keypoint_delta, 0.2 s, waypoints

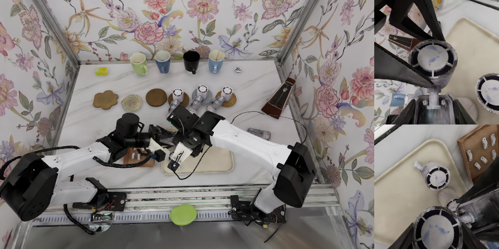R -10 731 332, -25 95 20, -82 -31 47, 53. L -59 747 363, 90 39 19, -23 81 -54, 42. Camera 878, 0 87 50, 100 0 0

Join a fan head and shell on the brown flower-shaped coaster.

R511513513485487531552515494 L504488486517456505498524457
